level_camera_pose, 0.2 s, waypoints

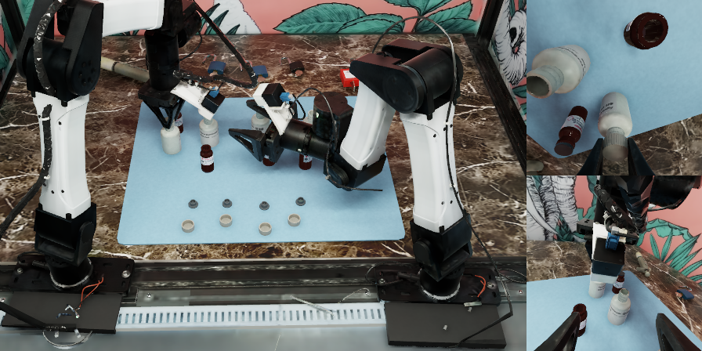R -34 741 861, -89 3 45, 44 -19 88, 70. L -182 776 904, -3 100 -2, -37 -3 -93, 22. Camera 862, 0 72 69, 100 0 0
R491685465411503545544481588070 L454694476497600498463497407022

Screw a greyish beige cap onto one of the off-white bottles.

R492685465411502545544482588070 L455691476498600499461499408000
